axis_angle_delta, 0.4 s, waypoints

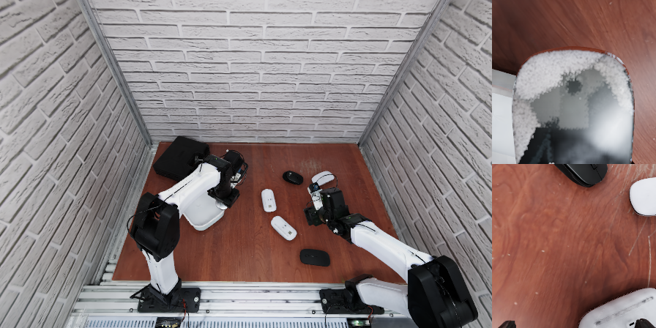R 311 -228 85, 65 6 -76, 31 -93 19, 79. L 322 137 117, 11 0 -99, -53 -85 -6, 55. Camera -118 60 881, 63 -1 -77, 0 -100 1

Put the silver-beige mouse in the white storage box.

right position: -6.4 7.0 0.8; rotation: -0.17 0.81 0.56 29.2; gripper: 7.8
left position: 5.4 14.5 0.4; rotation: 0.04 -0.20 -0.98 14.8; gripper: 4.9
